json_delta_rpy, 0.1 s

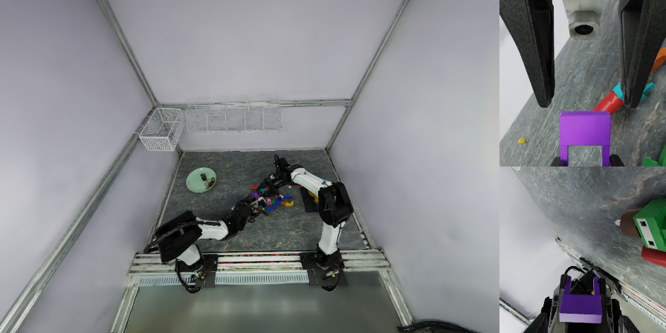R 309 -17 136, -20 83 -53, -44 -55 -70, 45. L 286 30 114, 89 -35 -29, -45 -55 -70, 27. Camera -108 38 889, 62 0 -78, -2 -100 -1

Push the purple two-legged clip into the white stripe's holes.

{"right": {"position": {"x": -0.6, "y": 2.6, "z": -1.0}, "grip": 0.49}, "left": {"grip": 0.00}}
